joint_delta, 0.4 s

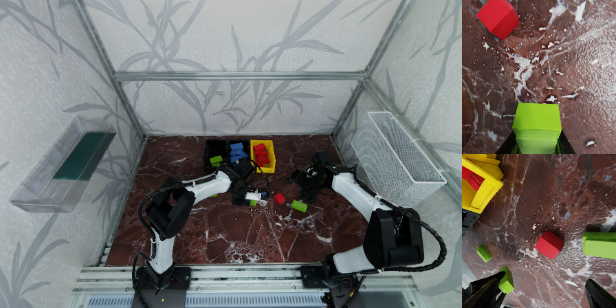R joints 6 85 57 -44 -22 45, 310 -215 116, 26 41 -87, -53 -69 -49, 86. L joints -42 111 78 -38 16 60, 284 -23 68, 3 -40 -92, -96 25 -14, 31. Camera -122 55 884, 64 0 -77, -1 -100 0

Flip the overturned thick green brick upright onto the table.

R537591581332723390501 L391546576315243638489
